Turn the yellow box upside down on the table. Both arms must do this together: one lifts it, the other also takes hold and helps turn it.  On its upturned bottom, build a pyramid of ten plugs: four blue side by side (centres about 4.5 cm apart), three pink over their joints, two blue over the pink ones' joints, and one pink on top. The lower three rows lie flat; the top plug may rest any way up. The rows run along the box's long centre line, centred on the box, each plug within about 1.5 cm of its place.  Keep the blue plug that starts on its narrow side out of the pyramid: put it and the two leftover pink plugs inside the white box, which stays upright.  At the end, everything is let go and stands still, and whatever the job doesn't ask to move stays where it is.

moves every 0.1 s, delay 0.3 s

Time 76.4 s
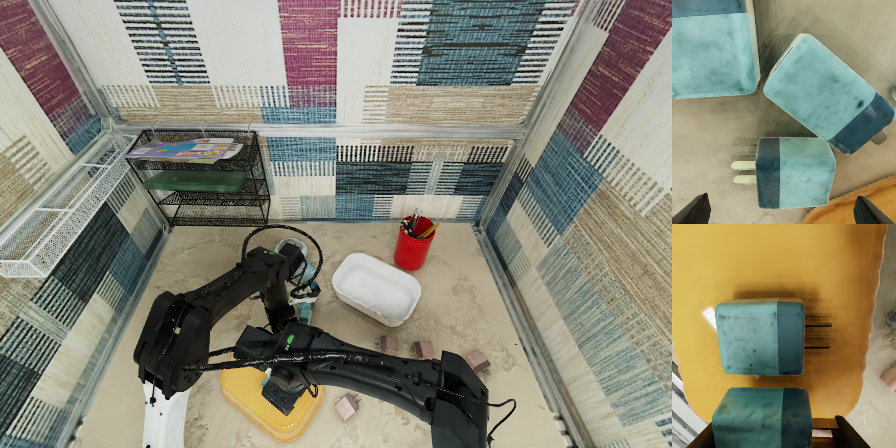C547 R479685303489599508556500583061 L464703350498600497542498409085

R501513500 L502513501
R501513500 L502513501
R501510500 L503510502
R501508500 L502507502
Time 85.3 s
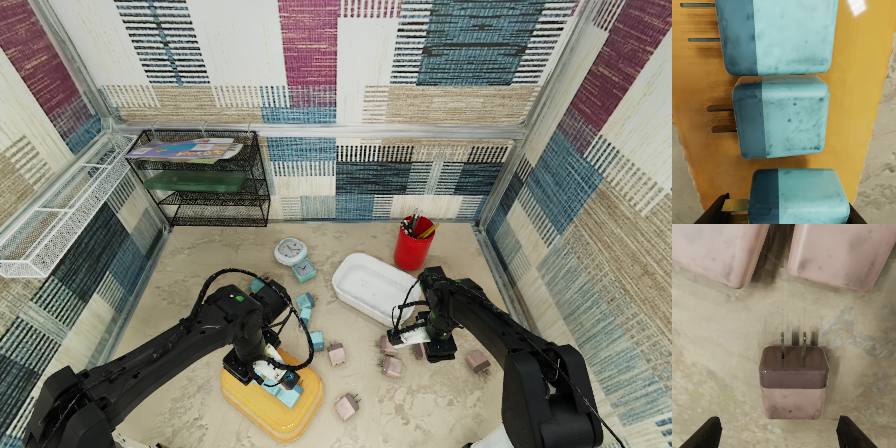C547 R562700329501600497493503600066 L457686314496600496445495417061

R497513506 L503509507502500498490
R497513506 L502510506
R497514505 L502511506
R497512506 L502510506
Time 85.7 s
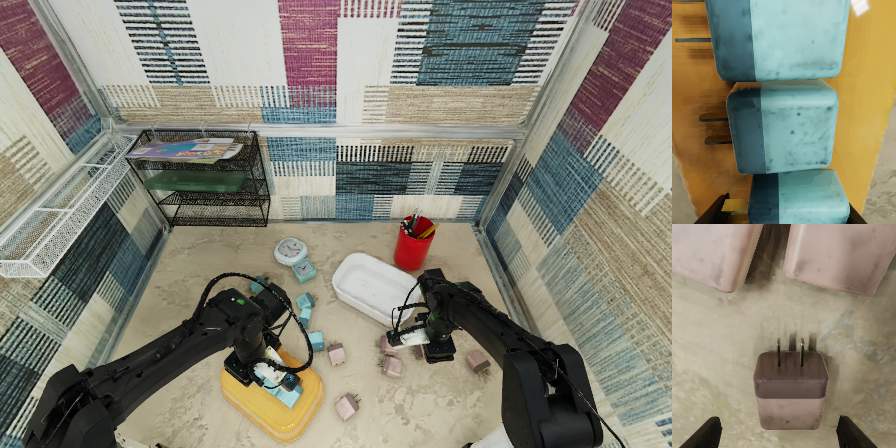C547 R562702330501600498493502600066 L457689314497600497444496417061

R497510505 L502507506
R497508505 L502506506
R497506505 L501504505
R497506504 L501504505
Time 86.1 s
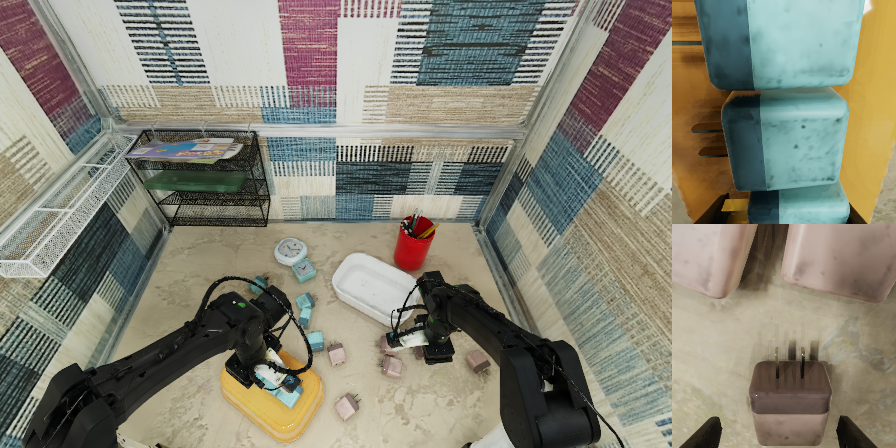C547 R562704330501600498493502600066 L458691314498600497444497417061

R498506504 L500504504
R498505503 L500504504
R498502502 L500503503
R498501501 L501502503
